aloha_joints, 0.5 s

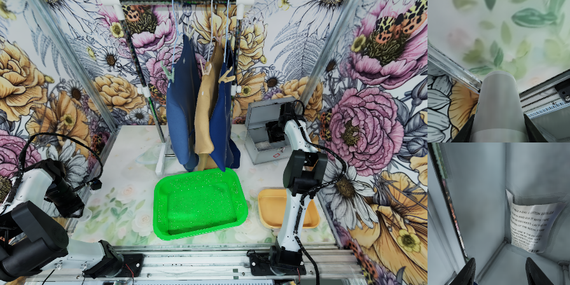R joints -10 130 120 -51 -13 71, 553 -362 128, 50 14 -86, -84 -17 -52, 56. L joints 38 86 65 -73 -10 78, 169 472 110, -15 10 -98, -64 -76 2, 48. Camera -64 -64 795, 65 -1 -76, -1 -100 0
[0.659, 1.500, 1.132, -1.275, -0.177, 1.354, 0.52, -0.174, 2.269, 2.093, -0.896, -0.235, 1.242, 0.60]

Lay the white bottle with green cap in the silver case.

[0.650, 1.466, 1.151, -1.305, -0.174, 1.343, 0.06, -0.268, 1.784, 1.665, -0.740, -0.347, 1.224, 0.60]
